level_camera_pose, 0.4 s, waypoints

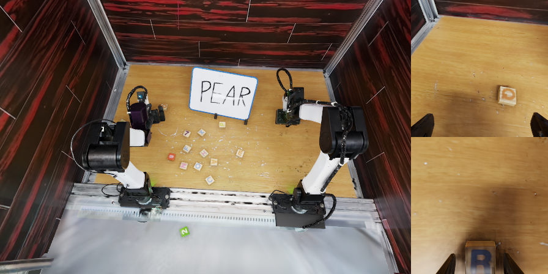R 368 870 552, 3 91 41, 100 -1 -6, 49. L -259 802 569, -7 46 88, 100 -3 9, 94. Camera 889, 0 89 46, 100 0 0
R592718388503591541600499494049 L435700392493546588600497509094

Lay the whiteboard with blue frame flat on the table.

R591708388500589545600502494065 L441697396508545589599490496061
